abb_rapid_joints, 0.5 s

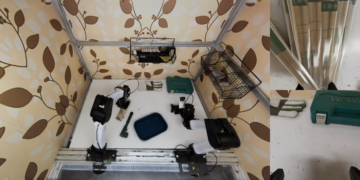R joints 3 87 20 41 -1 -1, 373 -280 72, 90 8 -43, 9 -100 0, 90. L joints -20 119 86 -59 0 1, 364 178 21, -1 1 -100, -35 -94 0, 29. Camera -135 67 883, 64 1 -77, 1 -100 -1
T_ROB_R: MoveAbsJ [2.9,87.0,20.2,40.9,-1.5,-1.3], vmax, fine, tool0;
T_ROB_R: g_MoveTo 90.4;
T_ROB_L: MoveAbsJ [-19.5,119.4,86.4,-59.0,0.2,0.5], vmax, fine, tool0;
T_ROB_L: g_MoveTo 28.5;

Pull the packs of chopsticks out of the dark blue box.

T_ROB_L: MoveAbsJ [-14.4,118.5,89.5,-62.9,0.2,5.6], vmax, fine, tool0;
T_ROB_L: g_MoveTo 0.0;
